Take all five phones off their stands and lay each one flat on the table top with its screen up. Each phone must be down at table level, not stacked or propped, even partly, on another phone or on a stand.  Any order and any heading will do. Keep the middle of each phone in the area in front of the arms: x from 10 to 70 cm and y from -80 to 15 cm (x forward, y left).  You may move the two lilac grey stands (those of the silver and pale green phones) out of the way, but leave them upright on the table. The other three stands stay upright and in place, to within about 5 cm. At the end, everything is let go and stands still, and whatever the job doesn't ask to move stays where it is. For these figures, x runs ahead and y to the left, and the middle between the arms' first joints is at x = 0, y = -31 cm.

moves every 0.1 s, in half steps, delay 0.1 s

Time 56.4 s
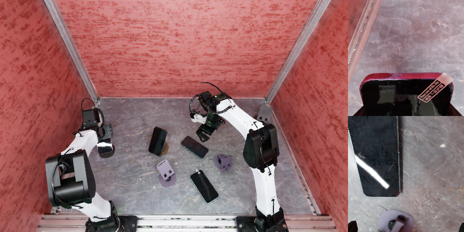C551 R544696384495600504566500575094 L408697385480583552595505530072

L499492504
L497480514
L496464518
L495448521
L498434520
L498426516506500501490
L502442511
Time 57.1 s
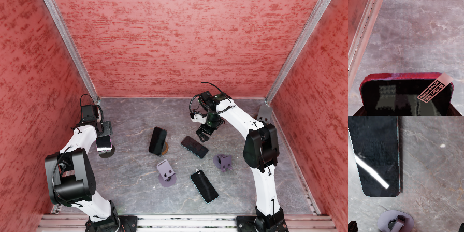C551 R544696384495600504566500575094 L408692386480585549595505530072

L500454508
L500462508508500502490
L499458512510500502490
L496456516511500505490
L496456518511500505490
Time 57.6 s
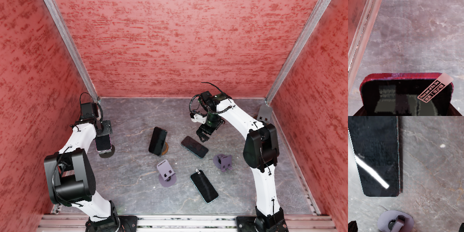C551 R544696384495600505566500575094 L408692385481586547596505529072

L496458518512500503490
L497468512510500502490
L499480504506500501490
L500490502
hold
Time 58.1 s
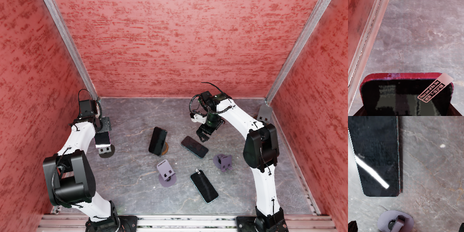C551 R544696384495600505566500575094 L408687387480584551595505529072

hold
hold
L527498500494502499490
L552496496486504497490
L577500493475508492490
L587512487465508490490
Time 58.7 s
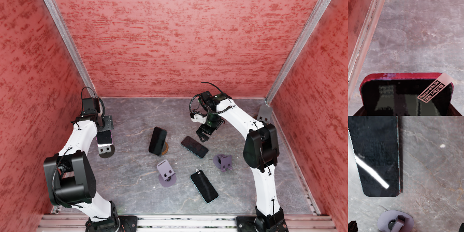C551 R544696384495600505566500575094 L415683389482585550597505526072

L570528479461504489490
L567558474451504489490
L568576472443504489490
L553570475451504491490
L552580481449506490490
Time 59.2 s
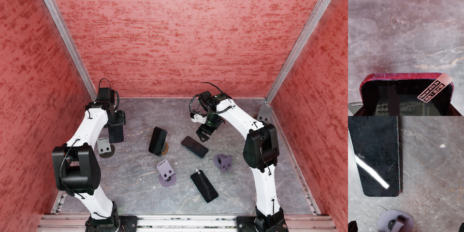C551 R544696384495600505566500575094 L431685390490593535598504518072

L549588482447506490490
L540580487453506489490
L534594487451506489490
L534600485449508488490
L530598493451508489490
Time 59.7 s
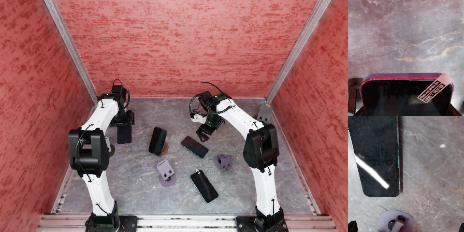C551 R544696384495600505566500575094 L438695394495599516599502513072

L525606487457508490490
L520600476461506491490
L516588473466506494490
L512572476472506496490
L510566474476504497490
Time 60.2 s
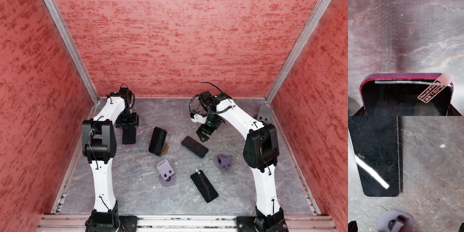C551 R544696384495600505566500575094 L440708397498600504599501512072

L509562471481504496490
L506560473482504496490
L507564471480504498490
L505566462478504497490
L505568458476504497490
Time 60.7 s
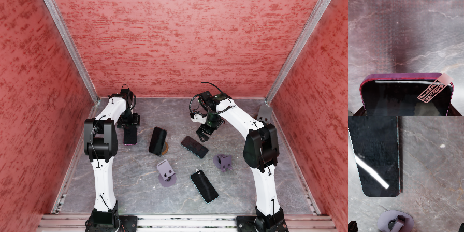C551 R544696384495600505566500575094 L441711399499600506599501511072

L505568458476504497490
L505568460476504497490
L503568458476504499490
L504564456476504499490
L504558454476504499490
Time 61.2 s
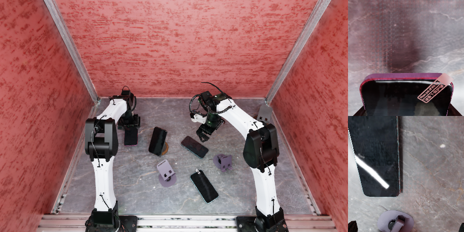C551 R544696384495600505566500575094 L441714399499600505599500511072

L504552456478504497490
L504552456478504497490
L504550454476504499490
L504546456476504499490
L503542460478504497490
